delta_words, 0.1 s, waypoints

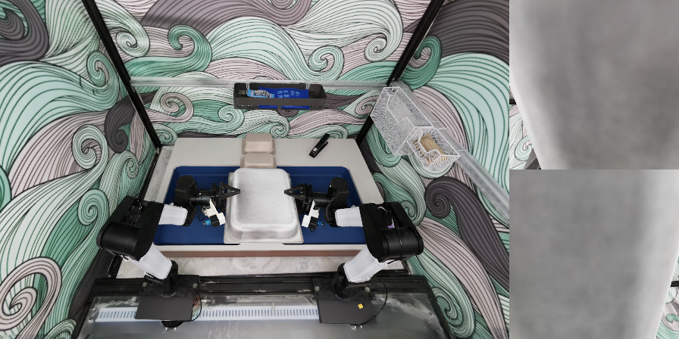R 135 670 413, -100 3 9, -2 -99 11, 63. L -53 663 409, 100 2 6, -2 99 -11, 61. Camera 857, 2 77 63, 100 -2 0

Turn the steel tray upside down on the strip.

R down 25 near 14 tipaway 2 ccw 4 close 43 L left 2 down 33 near 11 tipaway 2 cw 3 tipleft 1 close 43
